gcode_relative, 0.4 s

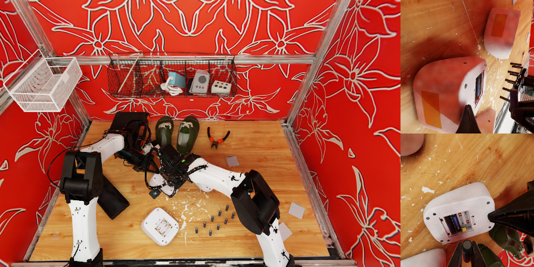R 335 84 100, 32 38 -87, 54 68 50, 9. L 386 144 67, -14 -70 -70, -31 -64 71, 0. Camera -110 -45 873, 67 0 -75, 0 -100 0

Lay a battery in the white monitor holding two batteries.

T1 G91 G1 X9.1 Y7.4 Z-18.9 A-6.2 B-0.5 C5.3 S0.0
